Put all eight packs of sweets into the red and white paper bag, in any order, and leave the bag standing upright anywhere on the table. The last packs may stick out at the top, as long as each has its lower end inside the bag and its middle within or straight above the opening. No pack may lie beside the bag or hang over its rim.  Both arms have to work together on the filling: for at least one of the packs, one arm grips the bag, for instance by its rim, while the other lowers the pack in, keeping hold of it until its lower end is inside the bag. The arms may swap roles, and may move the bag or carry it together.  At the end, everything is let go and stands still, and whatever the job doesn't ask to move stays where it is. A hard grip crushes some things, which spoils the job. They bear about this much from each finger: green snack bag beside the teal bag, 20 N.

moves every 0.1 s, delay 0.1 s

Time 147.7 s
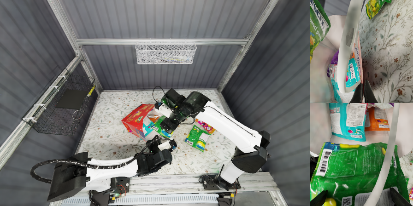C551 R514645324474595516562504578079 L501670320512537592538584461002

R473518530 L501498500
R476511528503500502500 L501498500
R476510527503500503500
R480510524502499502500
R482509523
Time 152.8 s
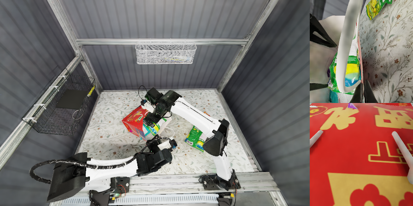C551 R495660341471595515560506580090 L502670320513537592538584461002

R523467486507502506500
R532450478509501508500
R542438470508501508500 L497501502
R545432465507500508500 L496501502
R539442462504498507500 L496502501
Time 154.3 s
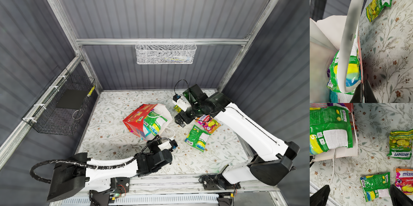C551 R535644337474591533574497567091 L503669320514537592540583461002

R495499507505492511500 L498502500
R497499510507493512500
R501504513507494512500
R497499508506493510500
R494498510507493510500
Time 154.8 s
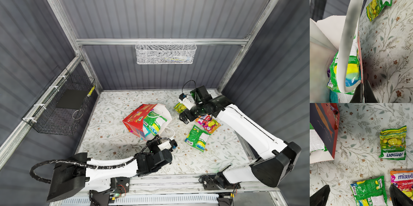C551 R545653347474588539579497561091 L502669320514536592540583461002

R495499513508493511500
R500505517507494511500
R496499511506493510500
R492498514507493510500
R491504517507493510500
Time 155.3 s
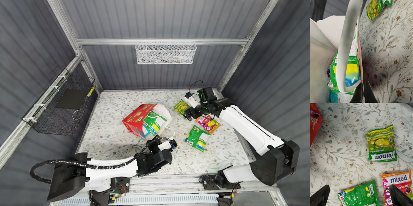C551 R554658356474585546583496555091 L502670320513536592540583461002

R494513520506494510500
R492510515505493509500
R488510517506493509500
R485510521507493509500
R487515526507494509500
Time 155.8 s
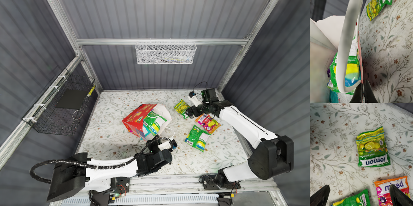C551 R560665364474582552586496551091 L502670320513536592539584461002

R485511519506493508500
R482511520506494509500
R478511523508494509500
R478515527508494509500
R478513519506494509500
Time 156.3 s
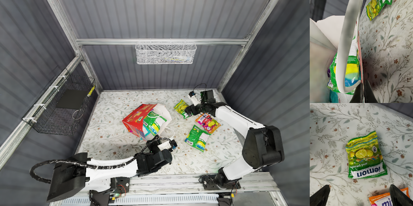C551 R562675375474578557588495546091 L502670320513536592539584461002

R478508517506495509500
R476502515506495509500
R475502515506494509500
R477504511504494508500
R477502509504494507500
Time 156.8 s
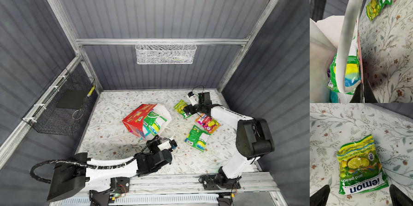C551 R562682382474575561590496543091 L502670320513536592539584461002

R477499507504494507500
R477498505503494507500
R478499504503494507500
R478500504502493506500
R479500504502493506500
